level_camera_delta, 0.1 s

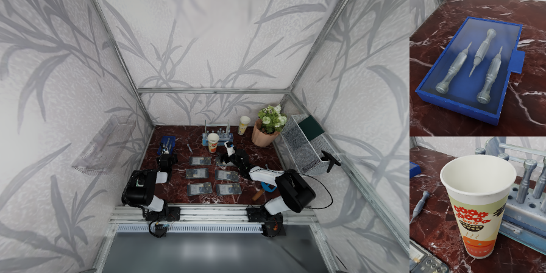R 130 741 479, -51 32 80, 84 1 54, 94. L -283 816 482, -28 44 85, 96 5 28, 94. Camera 895, 0 77 63, 100 0 0

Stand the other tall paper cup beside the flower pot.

R496482503506499502501
